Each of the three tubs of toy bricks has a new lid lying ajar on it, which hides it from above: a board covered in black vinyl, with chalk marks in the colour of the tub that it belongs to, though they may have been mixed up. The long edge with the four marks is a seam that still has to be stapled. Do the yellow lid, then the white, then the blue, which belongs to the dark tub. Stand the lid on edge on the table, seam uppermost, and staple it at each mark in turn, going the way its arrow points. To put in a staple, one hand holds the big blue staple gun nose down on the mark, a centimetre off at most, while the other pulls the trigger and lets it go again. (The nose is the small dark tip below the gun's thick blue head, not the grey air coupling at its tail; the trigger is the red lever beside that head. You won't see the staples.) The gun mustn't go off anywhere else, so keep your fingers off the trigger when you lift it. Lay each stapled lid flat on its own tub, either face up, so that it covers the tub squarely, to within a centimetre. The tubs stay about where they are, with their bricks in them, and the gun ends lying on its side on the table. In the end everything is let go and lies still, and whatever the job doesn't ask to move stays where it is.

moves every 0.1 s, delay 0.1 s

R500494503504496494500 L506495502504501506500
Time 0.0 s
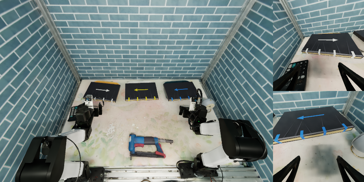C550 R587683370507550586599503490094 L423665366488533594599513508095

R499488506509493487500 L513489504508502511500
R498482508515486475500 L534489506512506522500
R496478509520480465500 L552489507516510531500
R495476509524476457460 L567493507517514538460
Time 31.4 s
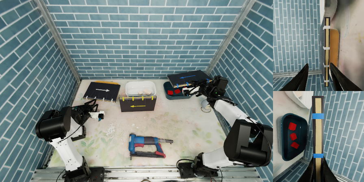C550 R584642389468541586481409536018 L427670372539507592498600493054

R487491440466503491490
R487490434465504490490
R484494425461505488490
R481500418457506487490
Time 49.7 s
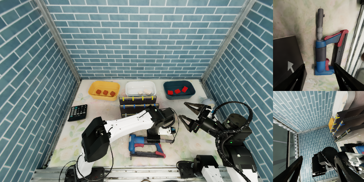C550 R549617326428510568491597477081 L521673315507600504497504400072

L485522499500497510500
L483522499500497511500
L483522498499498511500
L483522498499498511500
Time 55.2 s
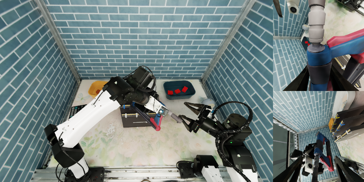C550 R549617326428510568491597477081 L519615336564573524448564443048

L513401509536550451490
L512419502532547451490
L509436497529544452490
L505450491525538457490
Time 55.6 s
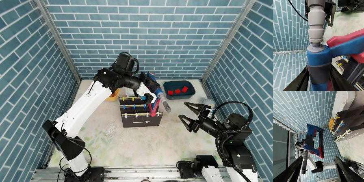C550 R549617326428510568491597477081 L520604346590543505461587471048

L501453489523533460490
L499451488523526464490
L496450487523521468490
R497494506 L495450487522515474490
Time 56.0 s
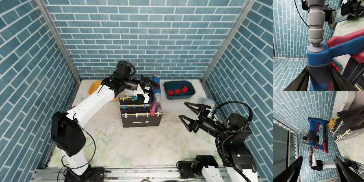C550 R549617326428510568491597477081 L522611350598518487480595476048

R495488513502501500500 L494453488520511480490
R485474526502499501500 L493451487520508484490
R478458536504498501500 L492451487519506487490
R472446541505497502500 L492453487518505488490
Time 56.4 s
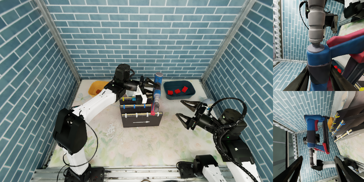C550 R545616330425513565493596474081 L523611350598507481489597479048

R472444543506498502500 L492455488517504489490
R480454532505499503500 L492457489517504490490
R487463521505500503500 L492458490517503491490
R495475508503501502500 L492460490516502491490
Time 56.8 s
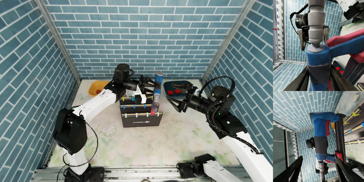C550 R535605344421513560496596473081 L523609349598504478491598481048

R499479500504501502500 L494462492515501492490
R501482498503501502500 L495466492513501493490
R502487499 L496471492510500495490
R502488498 L497481495507500497490
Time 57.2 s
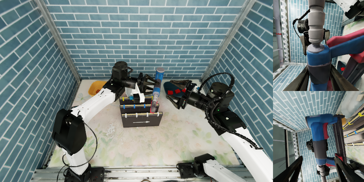C550 R534603346421512561495597475081 L522603348597501476496599490048

R502488498 L499494499503499499490
R502490498 L502505504
R501494499 L503512507497498502490
R501497499 L503512507496498502490
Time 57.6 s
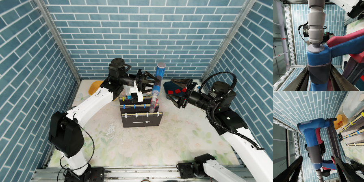C550 R534600345422510561494597476081 L520596345597499475500600498048

R501498499 L503512507496498502490
L503511507496498502490
L503511506496498502490
L502511505497499502490
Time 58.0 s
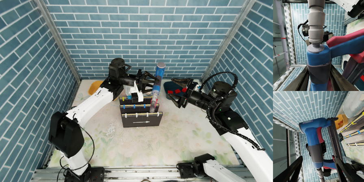C550 R535599345422510561493597476081 L520597345597500476500600497048

L502510504497500501490
L502509503
L501506502
hold
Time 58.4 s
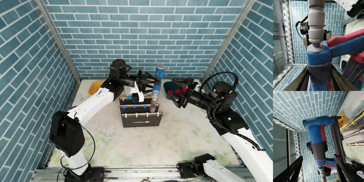C550 R535599345422510561493597476081 L521600347597500477498600494048

L499497498
L499495497
L499496497
L499496497
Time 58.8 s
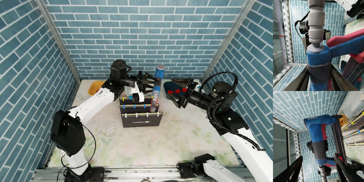C550 R535599345422510561494597476081 L521600347597500477498600494048

L499497497
L499498498
L499498498
L499498498
L499498499
R498500505501501500500 L500499503502497500490
R497500509502502501500 L502499508502494500490
R492503519502504501500 L502501507503495501490
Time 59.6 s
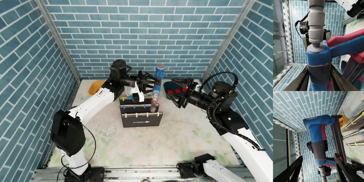C550 R535600345422510562494597476081 L521600347597500477499600494048

R486504527502505501500 L502501506502496501490
R481505530502504501500 L502500503502498501490
R479504530502504502500 L502498502
R479499525504503502500 L501498501503499500490
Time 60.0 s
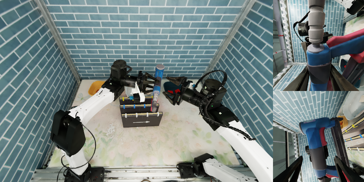C550 R530603352423512563494596474081 L522601348598501479498600495048

R479495521505502503500 L501499501503499499490
R483503515506502504500 L499510499504500499490
R485514511506501504500 L497522497504500499490
R488530505504501503500 L494536496
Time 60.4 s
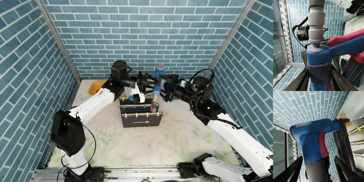C550 R523605358423510564493597476081 L522603348598501479498600496048

R490545503502500502500 L492540494502500499490
R492545502501500501500 L492532494503501498490
R495536502501500501500 L494522493505502497490
R498522503 L497508494505502497490
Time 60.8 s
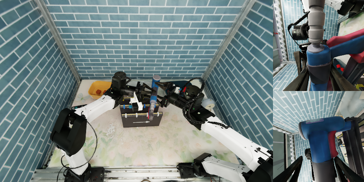C550 R520619357422511562494597475081 L519620348598503481495600491048

R499515503 L499503494504503498490
R499510502 L500500496503503499490
R499508501 L500500497502502499490
R500508500 L500500497
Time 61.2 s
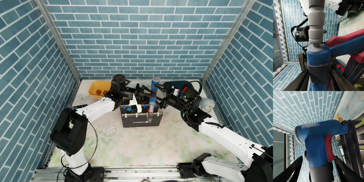C550 R520622358423509563493597477081 L519621347598502480497600494048

R500509500 L500501498
R500510500 L500501498
R500510500 L501501498
R499509500 L501501498
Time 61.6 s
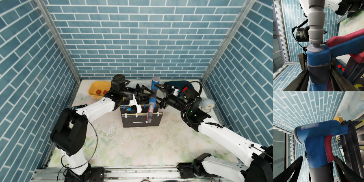C550 R520622358423508563492597478081 L519621346598502480497600495048

R499505500
hold
hold
hold
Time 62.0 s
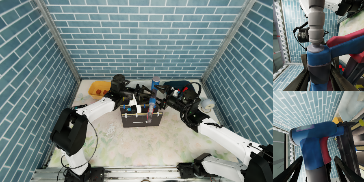C550 R520624358423508563492597477081 L519621346598501479498600496048

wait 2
R499502500 L499503501
R497503501 L498504501
R495506501500499500500 L497508502501499500490
R493509502500498500500 L495511502
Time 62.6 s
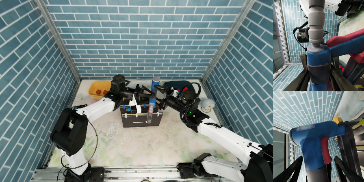C550 R519624358423509563492597477081 L518622346598501479498600496048

R494510502 L495511503
R495508501500498500500 L494510504
R497502500 L496505505
R498498499 L497504505
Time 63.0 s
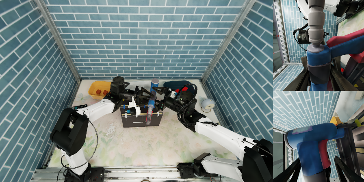C550 R518628359422510562493597476081 L517624345598502479497600495048

R498497499 L498503504
R499498499 L498504504
R499498499 L498504504
L499505504
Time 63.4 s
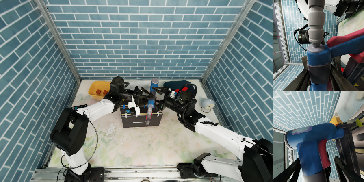C550 R518628359422510562493597476081 L517624346598501479498600496048

L499504504
L499504503
L500502502
hold
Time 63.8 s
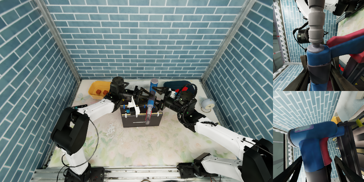C550 R518628359422509562493597476081 L517625346598502479498600496048

hold
hold
R499501500 L500503500
R499503500 L500506500500499500490
R499508500 L500509500
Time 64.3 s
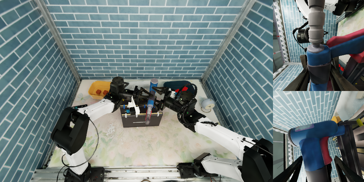C550 R517628359422509562493597477081 L517626347598502480498600496048

R499512499 L500511501
R499511499 L500508502
R499507499 L500507502
R499502500500500500488 L500506501498499502490
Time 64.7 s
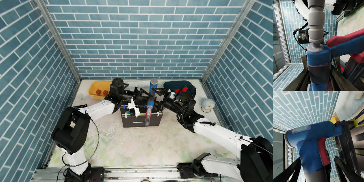C550 R517630359422509561493597476081 L517627346598501480499600499048

R499502499500500500488 L500506501497499502490
R499503499499500499486 L500505501497499502490
R499505499499500499493 L500504501496499502490
R500506500 L500504500496500502490
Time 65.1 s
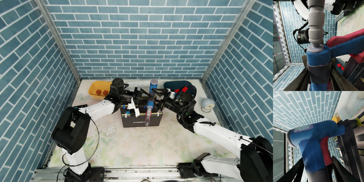C550 R517629359422508562492597478066 L517627346598501480499600501048

R500506499 L500504500496500502490
R500506499 L500504500496500502490
R500506499 L500504500496500502490
R500506499498500499492 L500504500496500502490
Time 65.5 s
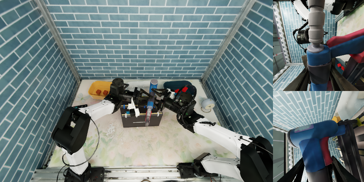C550 R517629359422507562492597478066 L517628346598501480499600501048

R500506499498499499492 L500503500496500502490
R500506499498499499493 L500503500496500501490
R500506499497499499494 L500502500495500501490
R500506499497499499494 L500501500495500501490
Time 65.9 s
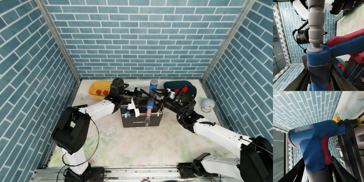C550 R517629359422507562492597479064 L517628346598502480499600502048

R500506499497499499494 L500501500495500501490
R500506499498499499489 L500502500495500501490
R500505499 L500501500495500501490
R500506500 L500502500496500501490
R500508500497500498494 L500502500496500501490
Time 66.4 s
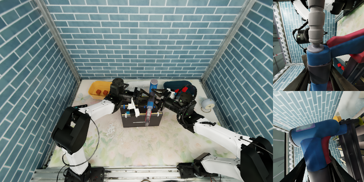C550 R517629359421506561492597479059 L517628346598502480499600501048

R500508500497500498494 L500503500497500501490
R500508500497500498494 L500503500497500501490
R500507500497500498487 L500503500
R500506500 L500503500
